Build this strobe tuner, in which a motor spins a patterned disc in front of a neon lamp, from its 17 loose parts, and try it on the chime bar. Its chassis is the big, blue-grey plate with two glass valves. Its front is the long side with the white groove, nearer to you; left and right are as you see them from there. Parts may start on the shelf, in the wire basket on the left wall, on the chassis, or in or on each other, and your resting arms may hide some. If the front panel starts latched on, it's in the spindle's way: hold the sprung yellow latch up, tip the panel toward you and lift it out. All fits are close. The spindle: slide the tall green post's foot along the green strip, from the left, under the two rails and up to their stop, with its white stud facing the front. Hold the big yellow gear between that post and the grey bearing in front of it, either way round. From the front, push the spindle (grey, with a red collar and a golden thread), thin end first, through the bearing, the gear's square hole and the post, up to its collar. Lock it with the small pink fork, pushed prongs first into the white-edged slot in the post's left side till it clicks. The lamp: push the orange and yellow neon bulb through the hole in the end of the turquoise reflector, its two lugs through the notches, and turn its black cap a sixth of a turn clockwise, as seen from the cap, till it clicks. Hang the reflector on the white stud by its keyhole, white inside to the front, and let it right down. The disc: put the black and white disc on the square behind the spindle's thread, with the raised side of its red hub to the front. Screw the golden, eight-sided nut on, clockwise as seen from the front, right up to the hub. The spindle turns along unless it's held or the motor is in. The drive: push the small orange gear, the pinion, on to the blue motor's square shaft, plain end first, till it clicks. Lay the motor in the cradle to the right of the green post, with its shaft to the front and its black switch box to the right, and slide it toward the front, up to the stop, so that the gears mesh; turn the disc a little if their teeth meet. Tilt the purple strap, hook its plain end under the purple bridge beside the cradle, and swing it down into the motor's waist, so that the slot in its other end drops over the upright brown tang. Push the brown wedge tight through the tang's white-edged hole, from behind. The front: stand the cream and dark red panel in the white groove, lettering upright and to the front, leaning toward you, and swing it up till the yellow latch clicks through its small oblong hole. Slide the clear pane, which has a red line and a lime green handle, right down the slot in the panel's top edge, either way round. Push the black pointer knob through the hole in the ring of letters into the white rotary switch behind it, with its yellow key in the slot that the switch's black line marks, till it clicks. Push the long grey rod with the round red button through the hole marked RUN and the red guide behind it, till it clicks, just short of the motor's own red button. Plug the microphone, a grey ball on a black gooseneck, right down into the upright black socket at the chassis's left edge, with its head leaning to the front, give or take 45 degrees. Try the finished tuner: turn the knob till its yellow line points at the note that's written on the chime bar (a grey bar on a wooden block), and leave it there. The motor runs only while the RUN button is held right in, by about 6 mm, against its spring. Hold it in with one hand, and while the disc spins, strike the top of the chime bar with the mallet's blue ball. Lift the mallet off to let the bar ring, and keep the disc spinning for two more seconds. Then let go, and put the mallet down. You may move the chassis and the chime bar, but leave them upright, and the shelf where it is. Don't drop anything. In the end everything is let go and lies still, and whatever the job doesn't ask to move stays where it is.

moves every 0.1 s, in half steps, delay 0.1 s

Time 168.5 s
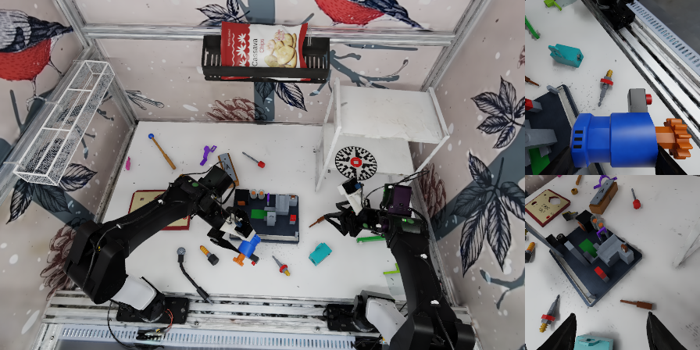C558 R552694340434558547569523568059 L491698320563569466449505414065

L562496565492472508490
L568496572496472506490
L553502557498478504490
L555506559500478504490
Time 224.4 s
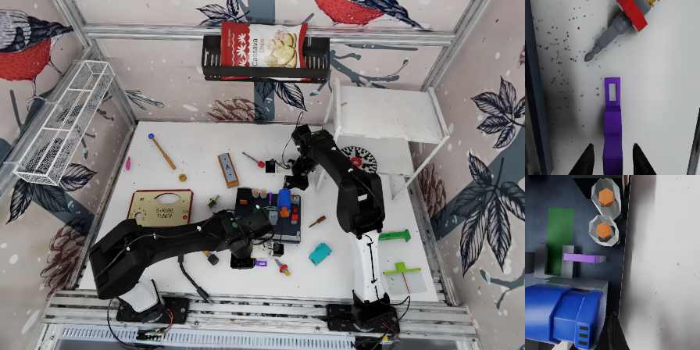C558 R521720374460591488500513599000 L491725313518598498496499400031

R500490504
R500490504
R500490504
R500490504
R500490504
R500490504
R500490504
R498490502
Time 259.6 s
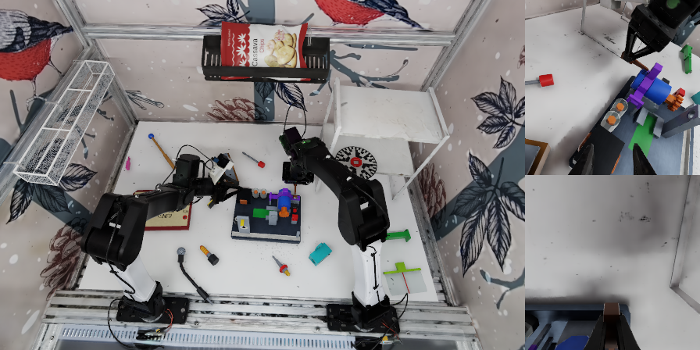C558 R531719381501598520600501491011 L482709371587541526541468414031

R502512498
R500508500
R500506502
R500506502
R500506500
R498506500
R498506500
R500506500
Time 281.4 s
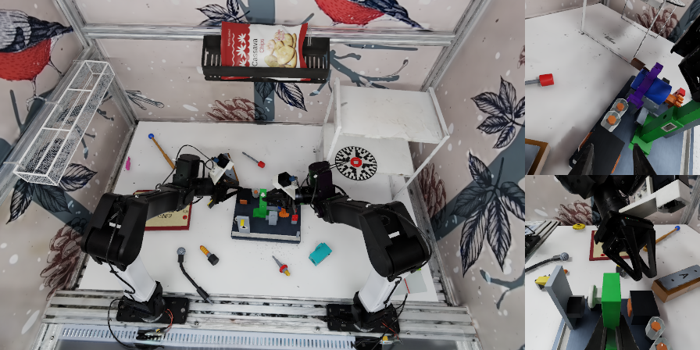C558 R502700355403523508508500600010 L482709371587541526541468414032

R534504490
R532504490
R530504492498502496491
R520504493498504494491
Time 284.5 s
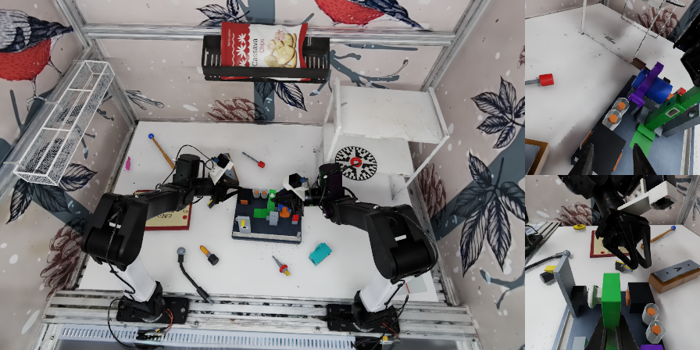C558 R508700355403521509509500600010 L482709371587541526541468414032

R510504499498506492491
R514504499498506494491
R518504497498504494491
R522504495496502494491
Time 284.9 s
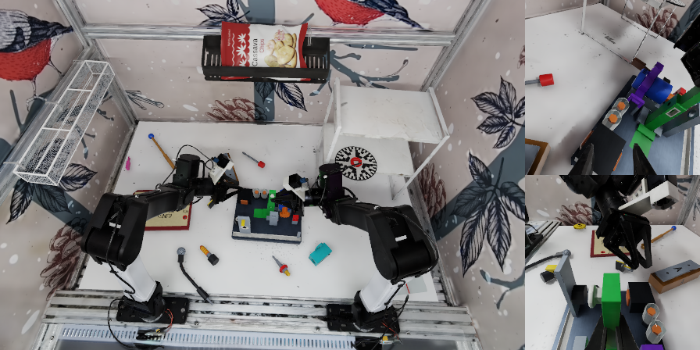C558 R508700354403521509509499600010 L482709371587541526541468414032

R526506493496500494491
R528504496496500494491
R526502501498504494491
R522502503498504494491
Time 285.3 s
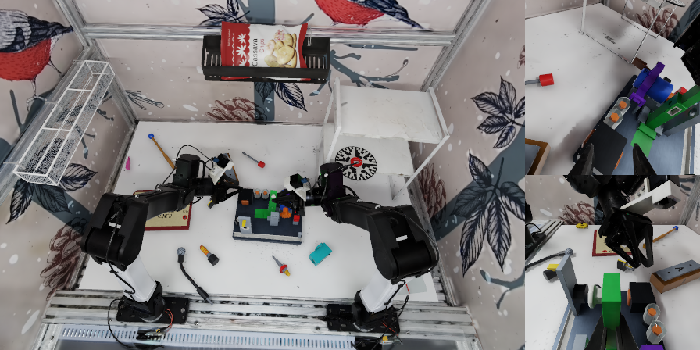C558 R510700354403522507507499600010 L482709371587541526541468414032

R520502503498506494491
R520502503498506494491
R518502503498508494491
R518502503498508494491
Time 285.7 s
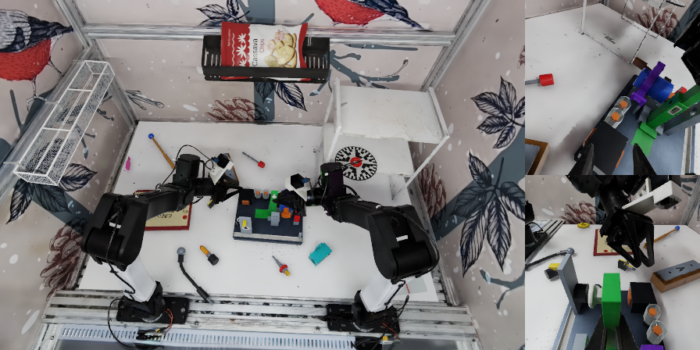C558 R510700354403522506506499600010 L482709371587541526541468414032

R518502505498508494491
R518502505498508494491
R518502503498508494491
R518502503498508494491
R518502503498508494491
R518502503498508494491
R518502503498508494491
R518502505498508494491
R514500507498510494491
R508498508498512494491
R504498508498512494491
R498498508500514494491
R496500506500512494491
R494500502500512494491
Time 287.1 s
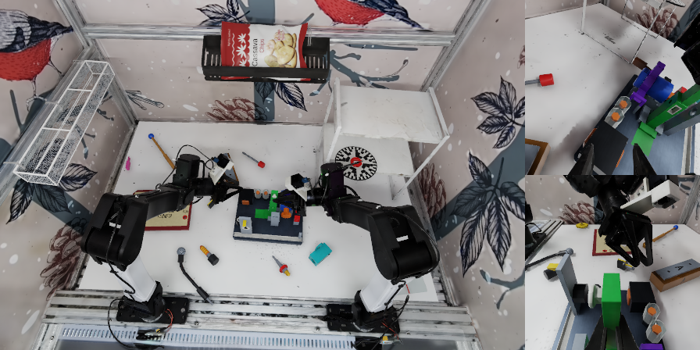C558 R510700354403522508508500600010 L482709371587541526541468414032

R502502502500510494491
R506502500500508494491
R510502499498506494491
R514504497498504494491
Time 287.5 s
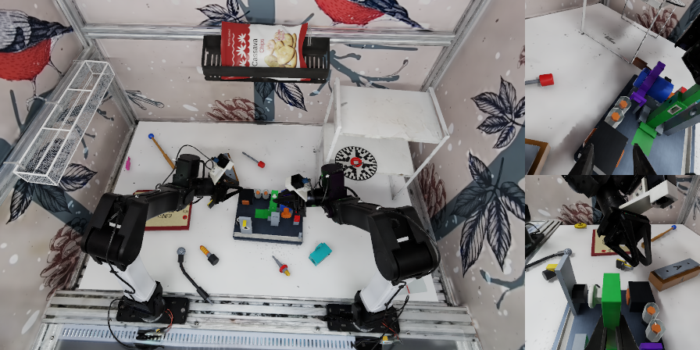C558 R510700354403522509509500600010 L482709371587541526541468414032

R518504495498502494491
R524504493496500494491
R526502497498502494491
R526500501498504494491
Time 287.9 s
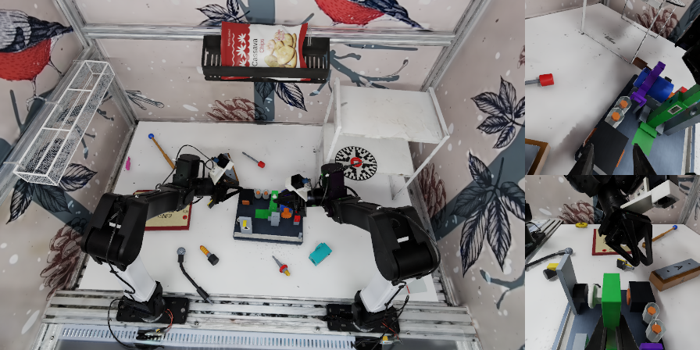C558 R511700354403522507507499600010 L482709371587541526541468414032

R522500503498506494491
R518500503498506494491
R518500503498506494491
R518500503498508494491
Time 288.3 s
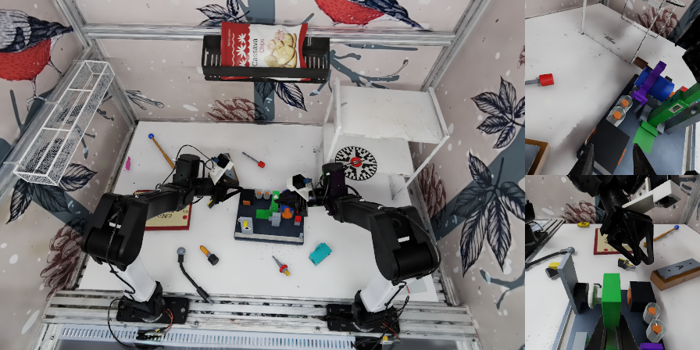C558 R511700353403522506506499600010 L482709371587541526541468414032

R518500503498508494491
R518500503498508494491
R518500503498508494491
R518502503498508494491
R518500503498508494491
R518500503498508494491
R518500503498508494491
R518500503498508494491
R518500503498508494491
R514500505498508494491
R508498508498510494491
R504498508498512494491
R500498508498514494491
R498500506500512494491
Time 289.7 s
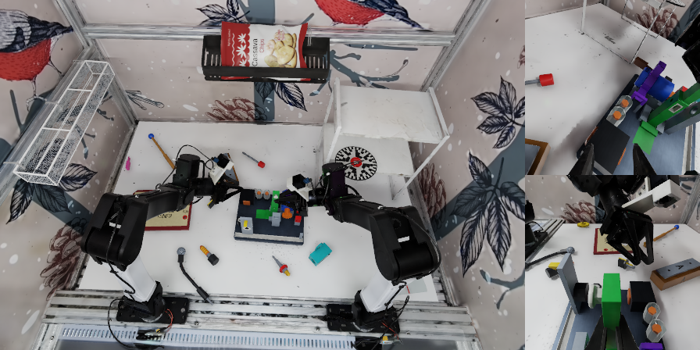C558 R511700354403522507507500600010 L482709371587541526541468414032

R494500504500512494491
R500500502500510494491
R504502500500508494491
R508502500498506494491
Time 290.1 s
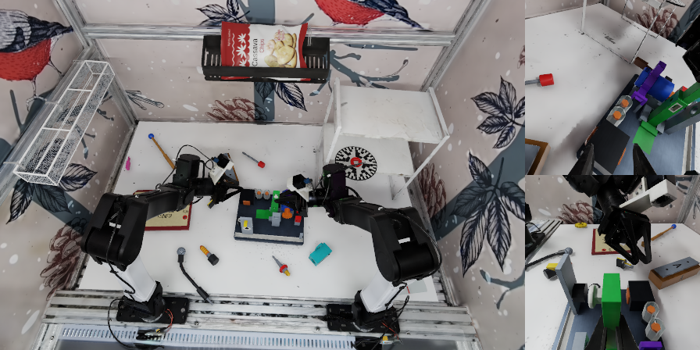C558 R511700354403522509509500600010 L482709371587541526541468414032

R514502499498504494491
R516504495498502494491
R520504493496500494491
R522502497496502494491
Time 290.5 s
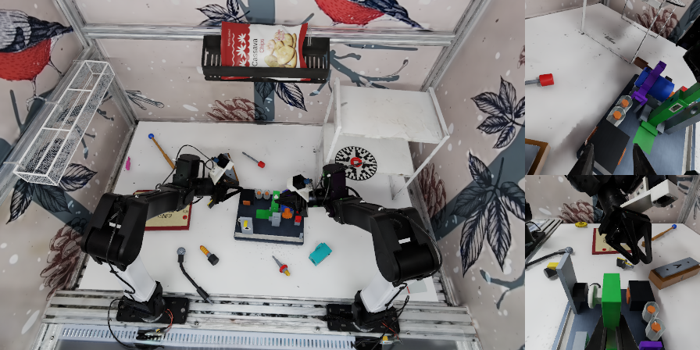C558 R511700353403522508508499600010 L482709371587541526541468414032

R522500501498504494491
R520500503498506496491
R518500503498506496491
R518500503498506496491
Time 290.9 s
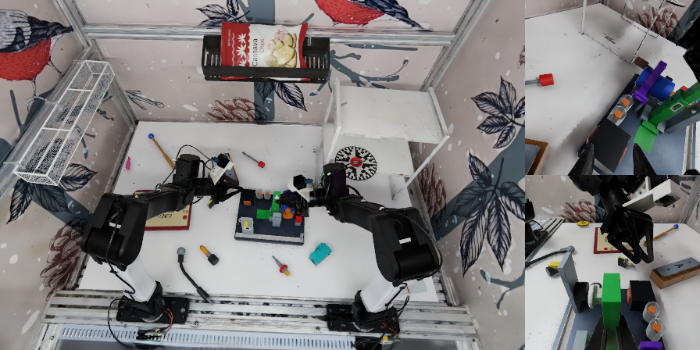C558 R512700353403523507507499600010 L482709371587541526541468414032

R518500503498506496491
R518500503498506496491
R518500503498506496491
R518500503498506496491
R518500503498506496491
R518500503498506496491
R518500503498506496491
R518500503498506496491
R518500503498506496491
R516500503498506496491
R506500502498502498491 L518502493486502507469
R498500498500500500491 L537502486471502514469
R498500498500500500519 L549514479461504522488
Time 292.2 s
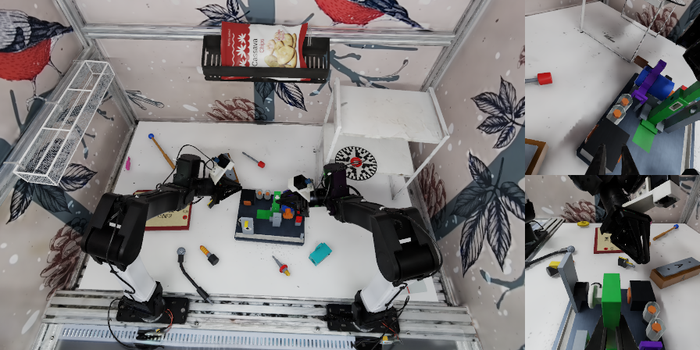C558 R512700353403522507507499600010 L484709370587543524540466415006

R498500498500500500519 L547532473453502527500
R498500498500500500515 L536562462448498535500
R500502496 L531578452444498539500
R500504496 L529578446448498539500
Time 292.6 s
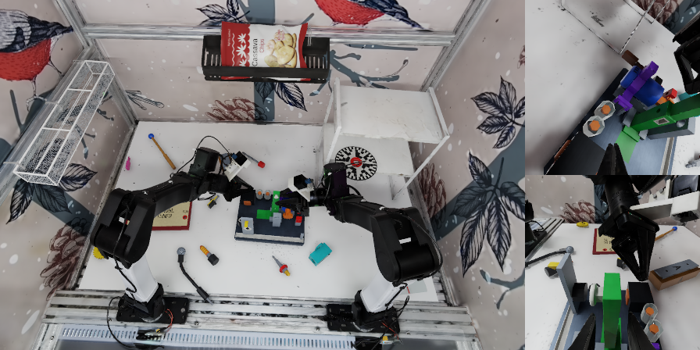C558 R512700354403522507507497600027 L494712366581557510542455421000

R500504496 L525570451458498536500
R500504496 L518560457466496532500
R500504496 L506544472475496523500
R500504496 L505534482481496519500
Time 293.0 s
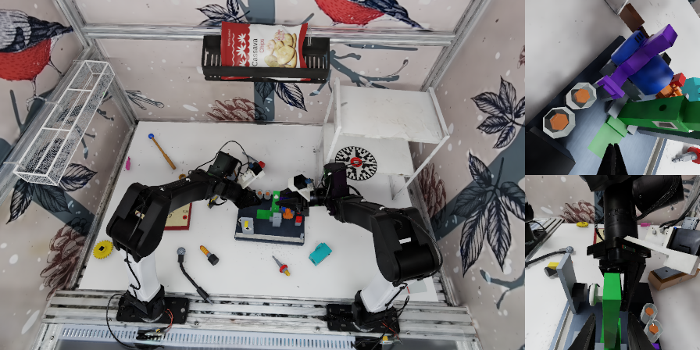C558 R512700354403522507507497600027 L500720358572569498547448429000

R500504496 L507530486485496515500
R500504496 L511528489489496515500
L511526487491498513500
L509522489491498511500
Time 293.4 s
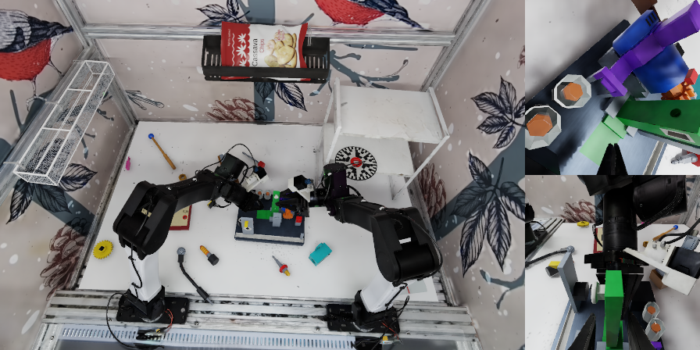C558 R512700353403522507507498600027 L501723357569572495550447431000

L508520492493498510500
L508518494492498508500
L508520492493498510500
L506516494492498508500
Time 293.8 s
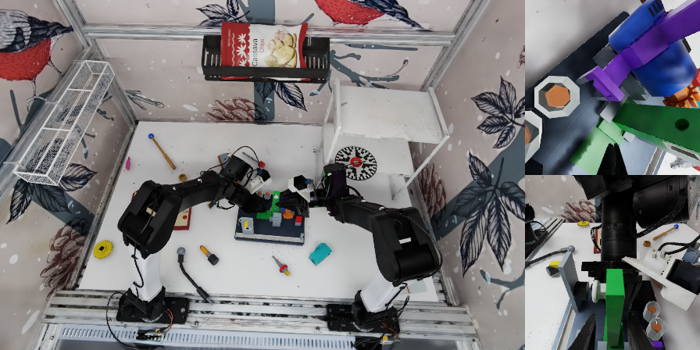C558 R512700353403522507507499600027 L504725355567574493552447432000

L500514496494498506500
L498510498494498506500
L496510498496498506500
L496508498496498506500
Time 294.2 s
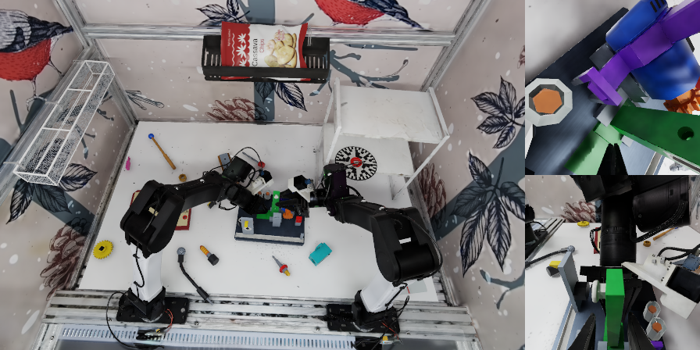C558 R512700353403522507507499600027 L504726355566575493552447433000

L496508498496498504500
L498508498
L498506498
hold
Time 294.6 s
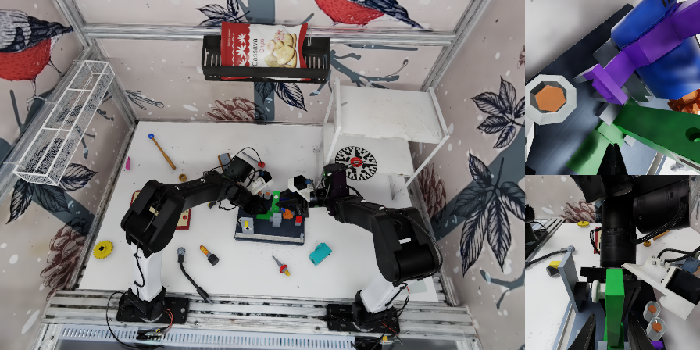C558 R512700353403522507507499600027 L504727355565576492554447434000

hold
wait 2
L512498499
L520498497500498500500
L522498497
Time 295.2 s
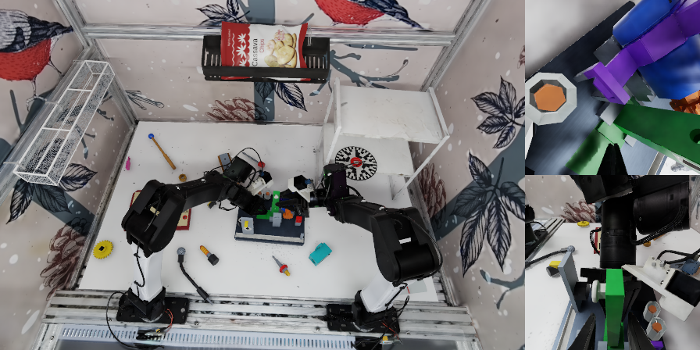C558 R512700353403522507507499600027 L505727354565576492554447434000

L518500499
L514500503
L514500505
L516500507
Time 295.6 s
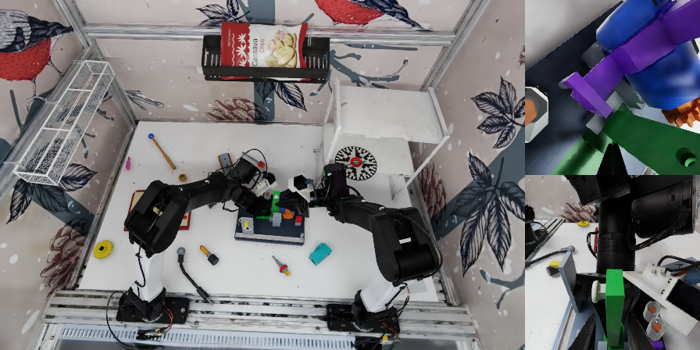C558 R512700353403522507507499600027 L507727353564576491555447435000

L518498505
L518498505
L514498505
L510496507
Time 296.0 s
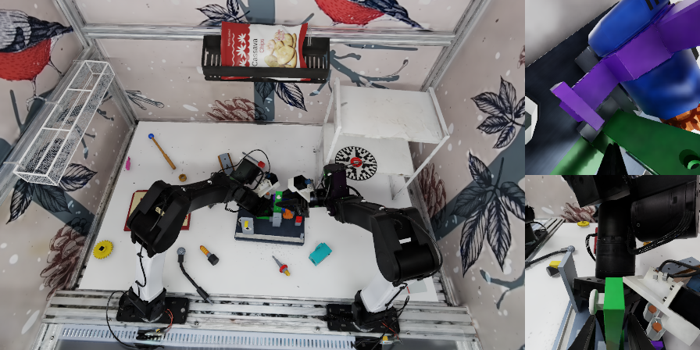C558 R512700353403522507507499600027 L509727353563577491555447436000

L508496508
L508496508
L508496508
L508496508
L508494508
L508494508
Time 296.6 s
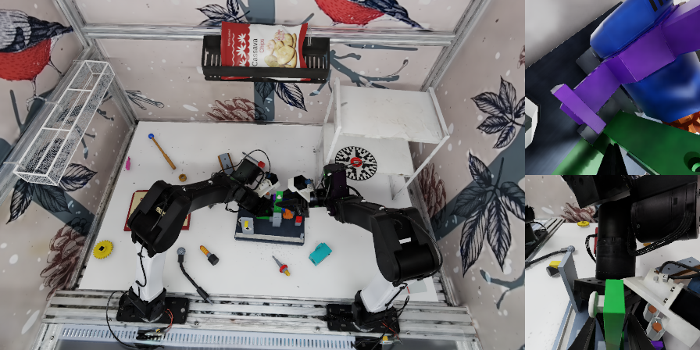C558 R512700353403522507507499600027 L509727353563577492556447436000

L508494506
L508494506
L508494506
L508494506
L508494504
L508494504
L506494504
L506494504
L506494504
L506494504
R528492498 L494490504
R558484497498502498500 L482486507502498498500
R558482495 L480484505
R559466485494508498500 L472478498
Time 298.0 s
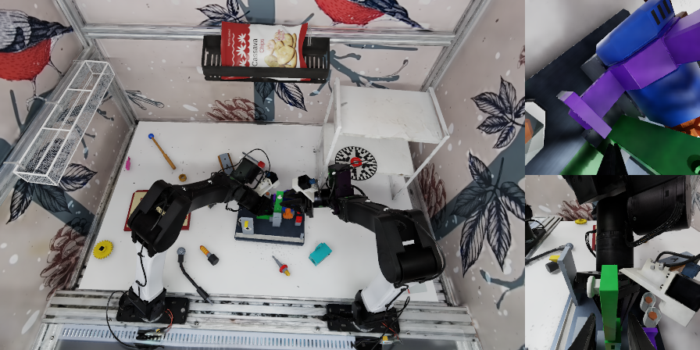C558 R519700354404524511512500599027 L509727356565576494555448435000

R557458473488512497500 L463470488
R548460469486512497500 L459472478494502504500
R560472467478522493500 L451464477492502506500
R566488464469528490500 L440464473490500509500
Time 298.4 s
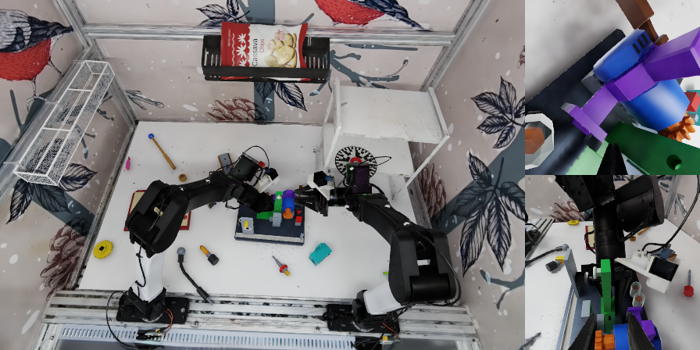C558 R528692352405526519519501598027 L510723357568573497552448432000

R574496462463536486500 L442478471489500513500
R574500462463538484500 L448490469487500513500
R568510460459540484500 L438488465483498517540
R566520460455542484500 L424480466479494521540
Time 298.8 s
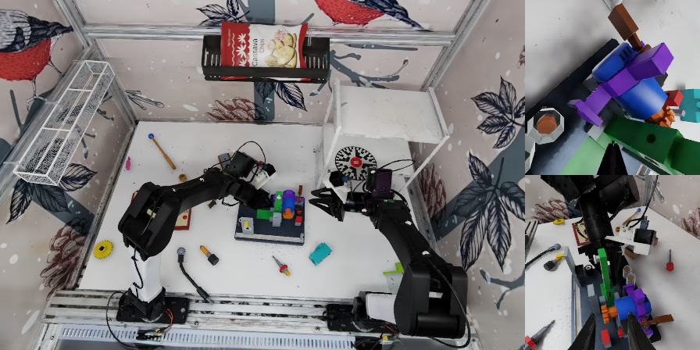C558 R540687347413535534539508592027 L508719357568573497552448432014

R560528463455540486500 L402462467477490525540
R554530467459536486500 L390448468478488529540
R546530471463530490500 L390450464478488531536
R544534472465528490500 L379466453476488533517
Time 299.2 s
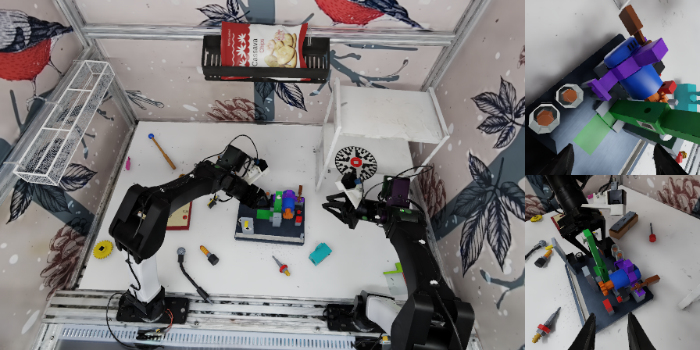C558 R549688343423546544556516581027 L499711359566575498558448437080

R547536473467528492500 L371484443474488537500
R549536473469528492500 L360492438470486538500
R535530476476522493500 L385500440474490533500
R517524483482512497500 L384504434474490533500
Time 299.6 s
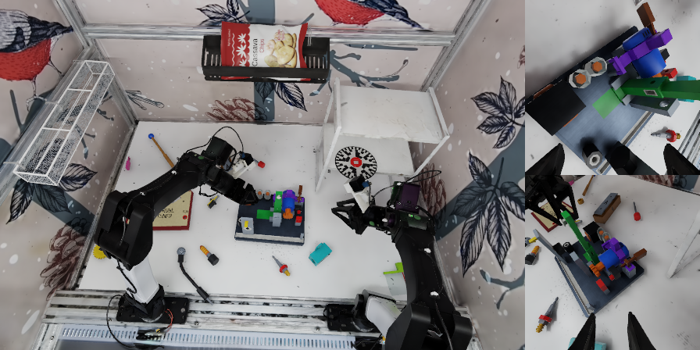C558 R556691341432554549568522570027 L487705358560580499566451443082

R505518488486506499500 L382506430472490534500
R504514492488504501500 L366506425470486536500
R502512494490502501500 L384510428472488532500
R502510494492502500500 L385518420470490534500
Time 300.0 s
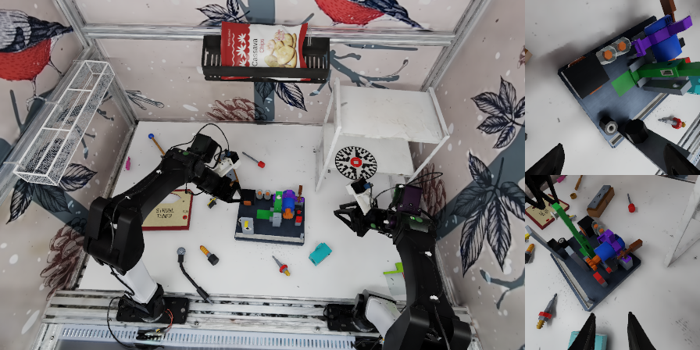C558 R556692340434556549570523568027 L475703357554584501573454449082

R502508496492502500500 L383522414468490534500
R502506496 L369524411466486534500
R502504498 L387518416470488530500
L391518412470490530500
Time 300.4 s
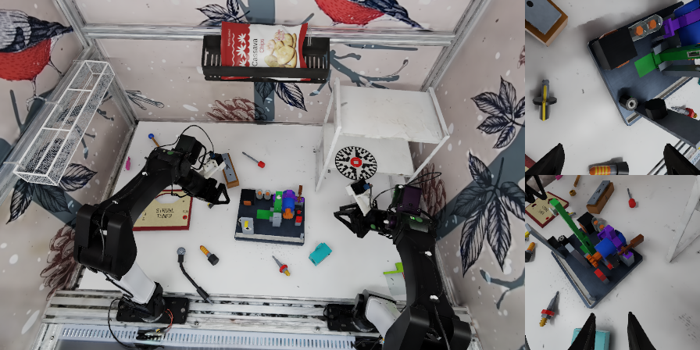C558 R557693339434558548570525567027 L463703355547588502580458456082

L391522408468490530500
L377526405466486530500
R500496504 L395524410467490528500
R500496502 L401524405467490526500
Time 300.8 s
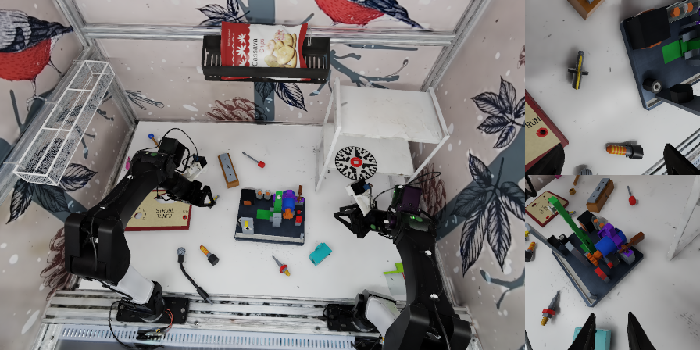C558 R557694339434558547570526566027 L450705353541591503586463464082

R500496502 L400526401467490526500
R500496502 L388530396465486526500
R500496502 L407524403467490522500
R500496502 L412524401467492522500
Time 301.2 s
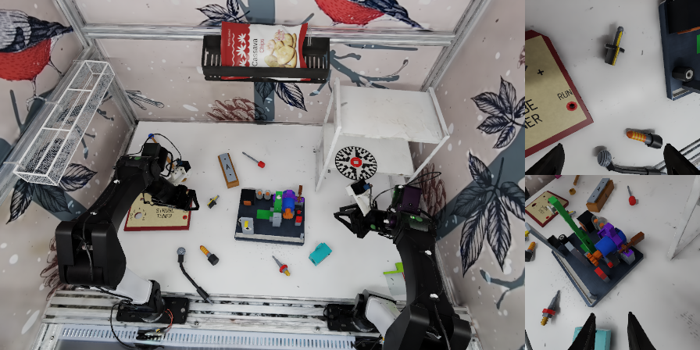C558 R557694339434558547570526566027 L438707350534594505591469471082

R500496502 L412526399465492520500
R500496502 L400530393465488522500
R500496502 L420524398465490518500
R500498502 L424524396467492518500
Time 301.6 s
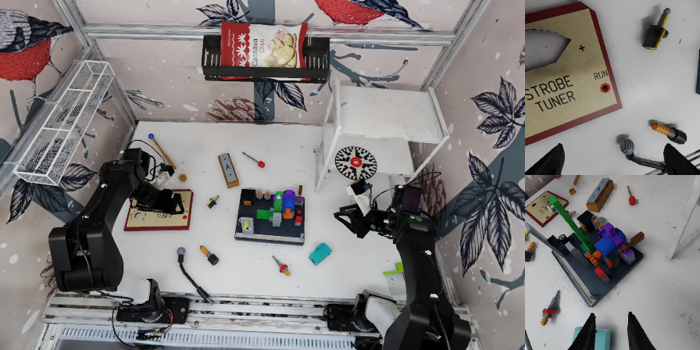C558 R557694339434558547570526566027 L425710347527596505594474479082

L424526396467490516500
L410530391467486516500
L432524400469490514500
L437522403471492512500
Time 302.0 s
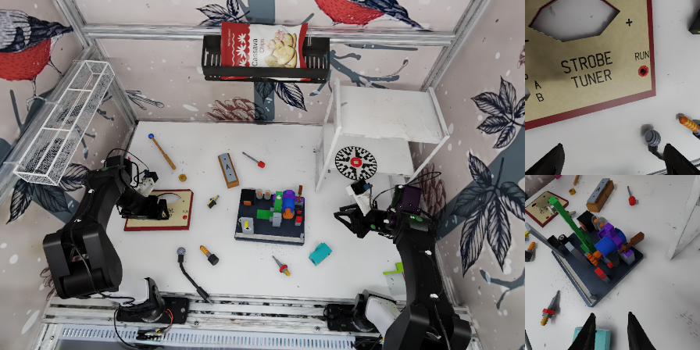C558 R557694339434558547570526566027 L412713343521598505597480488082

L435522403471492512500
L422526400471486512500
L445524403468490510500
L449524405470492508500
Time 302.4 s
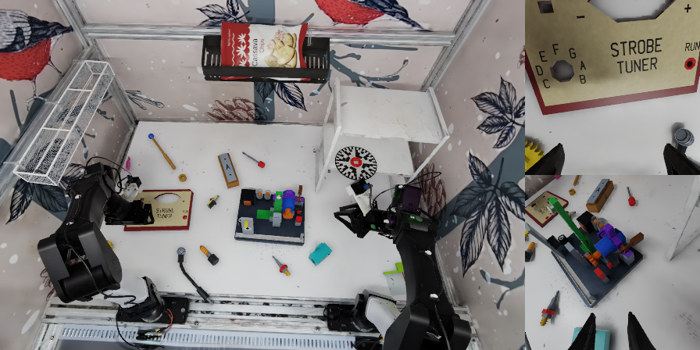C558 R557694339434558548570526566027 L400715340514599507599487497082

L447524405470490506500
L432528400470484506500
L455526406468488502500
L461528410468490500500
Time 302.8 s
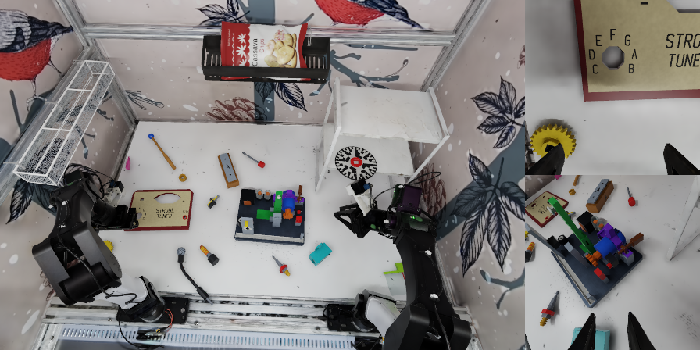C558 R557694339434558548570525566027 L387717337506599510600494505082

L463526412470490498500
L455522410472486498500
L461518416474488497500
L476516427474490497500
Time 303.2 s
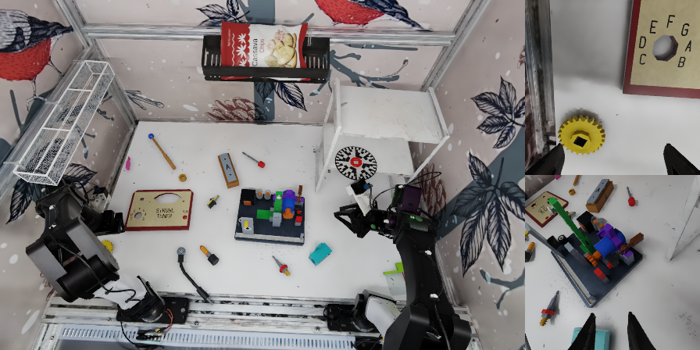C558 R557694339434558548570525566027 L377719333501600509599497513082

L486514435476492495500
L495514438476494493500
L500514436475494491500
L505514438475494491500
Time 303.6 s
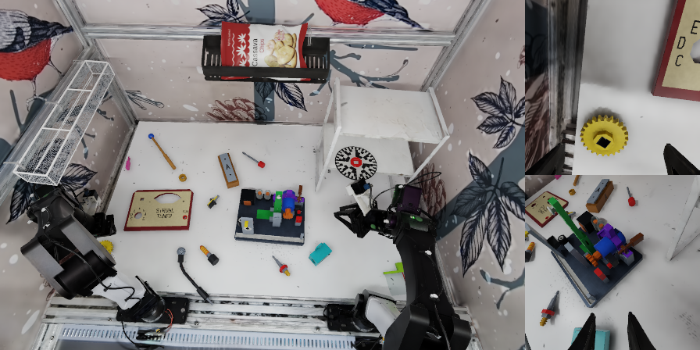C558 R557694339434558548570525566027 L371720333498599510599501516082

L509512437475494491500
L511512437475494489500
L511512437475494489500
L513514437475494489500
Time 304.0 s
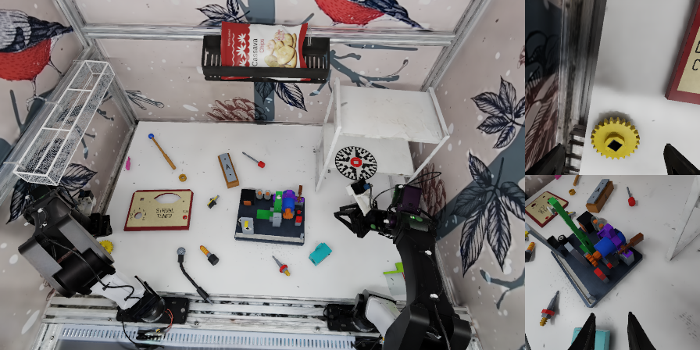C558 R557694339434558548570525566027 L368720333496599511598502519082

L519512439475496487500
L525512439475496487500
L529510438475498485500
L531510438475498485500
